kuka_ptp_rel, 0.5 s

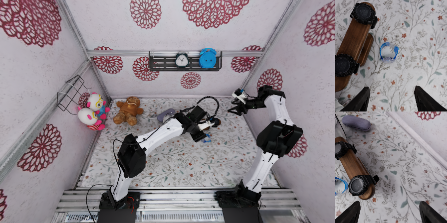R joints -22 127 124 -73 -46 -71, 481 -368 196, 43 61 -67, 82 -57 1, 80. L joints -52 119 109 -46 10 17, 307 -131 164, 21 -53 -82, -95 -32 -4, 62. Camera -58 59 799, 64 -1 -77, -1 -100 0

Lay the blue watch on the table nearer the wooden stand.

R: PTP_REL {A1 -0.02, A2 -0.30, A3 -0.22, A4 0.41, A5 -0.14, A6 0.05}
R: GRIP(79.8)
L: PTP_REL {A1 -0.02, A2 -0.43, A3 -0.09, A4 0.16, A5 -0.03, A6 -0.14}
L: GRIP(61.9)
